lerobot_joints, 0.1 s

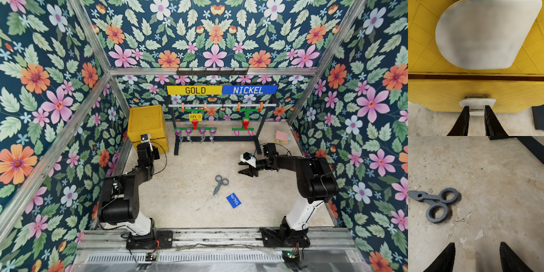R joints 4 104 51 -15 -56 -64, 332 -146 53, 15 83 -54, 98 -19 -2, 52. L joints 5 91 38 26 -5 -3, 432 361 114, 87 17 -45, 20 -98 0, 16. Camera -117 68 886, 63 -1 -77, -1 -100 0
{"right_j1.pos": 3.7, "right_j2.pos": 104.5, "right_j3.pos": 51.2, "right_j4.pos": -15.1, "right_j5.pos": -55.7, "right_j6.pos": -63.7, "right_grip.pos": 59, "left_j1.pos": 5.0, "left_j2.pos": 90.7, "left_j3.pos": 38.0, "left_j4.pos": 26.1, "left_j5.pos": -5.0, "left_j6.pos": -3.4, "left_grip.pos": 18}

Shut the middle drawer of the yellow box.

{"right_j1.pos": 3.7, "right_j2.pos": 104.5, "right_j3.pos": 51.2, "right_j4.pos": -15.1, "right_j5.pos": -55.7, "right_j6.pos": -63.7, "right_grip.pos": 60, "left_j1.pos": 5.4, "left_j2.pos": 91.6, "left_j3.pos": 38.9, "left_j4.pos": 26.7, "left_j5.pos": -4.8, "left_j6.pos": -3.2, "left_grip.pos": 18}
